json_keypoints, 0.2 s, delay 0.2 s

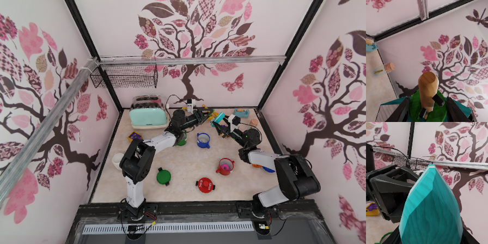R 374 -123 287, 66 71 24, 69 -70 17, 58. L 407 -77 305, 38 -92 12, -38 -4 92, 44. Camera -139 68 879, 65 0 -76, -2 -100 -1
{"right": {"points": [295.0, -208.5, 257.4, 347.1, -95.8, 280.1, 401.3, -150.6, 293.0]}, "left": {"points": [360.7, 32.5, 290.8, 394.7, -78.8, 334.3, 419.1, -76.0, 275.2]}}

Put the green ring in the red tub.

{"right": {"points": [298.5, -208.4, 257.4, 363.7, -109.0, 282.1, 389.8, -134.7, 288.4]}, "left": {"points": [383.9, 47.4, 299.2, 426.5, -62.7, 322.9, 434.0, -62.0, 304.3]}}
